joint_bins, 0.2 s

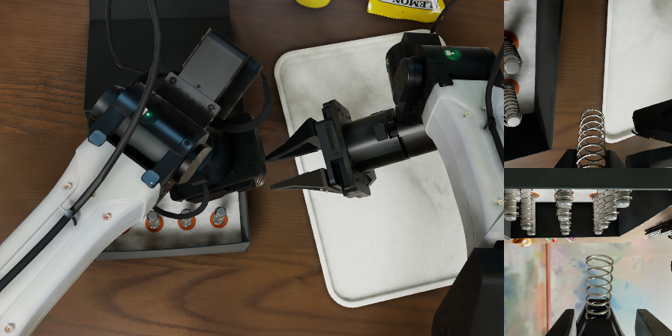R joints 0 118 92 -84 -58 68, 333 -105 159, -19 85 -50, -98 -20 2, 29. L joints -37 112 100 -59 21 -51, 329 -65 165, 4 -46 -89, 19 -87 46, 14. Camera 158 1 872, 24 -10 -96, 0 -99 11

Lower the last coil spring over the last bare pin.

127 94 110 149 162 102 103 137 145 160 87 108 150 0
